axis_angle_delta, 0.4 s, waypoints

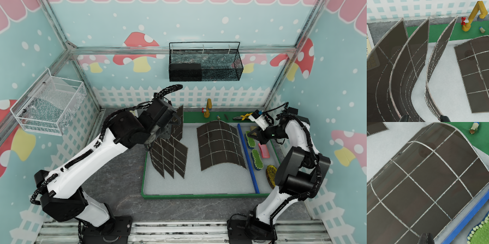R 379 -334 184, 38 58 -72, 72 -68 -17, 0. L 292 79 356, 73 -10 -68, -12 -99 1, 26. Camera -126 -7 878, 64 0 -77, 2 -100 2

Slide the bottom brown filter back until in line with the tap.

right position: 2.5 -0.9 -6.2; rotation: -0.73 -0.20 0.66 11.7
left position: -1.6 1.5 0.9; rotation: 0.14 -0.80 0.58 3.3; gripper: 2.6
